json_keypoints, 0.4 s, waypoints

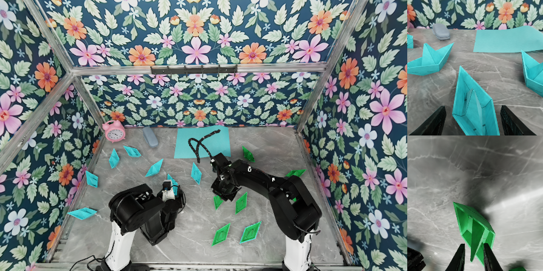R 296 -60 50, 2 23 -97, -51 -84 -21, 21. L 339 159 35, 96 7 -28, 7 -100 0, 66. Camera -85 -24 910, 65 4 -76, 2 -100 -3
{"right": {"points": [293.7, -87.3, 167.0, 306.0, -42.5, 54.5, 285.2, -76.7, 46.0]}, "left": {"points": [223.7, 150.4, 68.4, 341.8, 115.5, 35.3, 335.6, 201.7, 35.1]}}

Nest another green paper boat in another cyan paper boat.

{"right": {"points": [295.9, -87.5, 161.2, 307.0, -43.4, 48.3, 286.4, -77.6, 40.3]}, "left": {"points": [222.9, 151.6, 65.3, 340.4, 115.9, 31.4, 335.0, 201.5, 31.1]}}
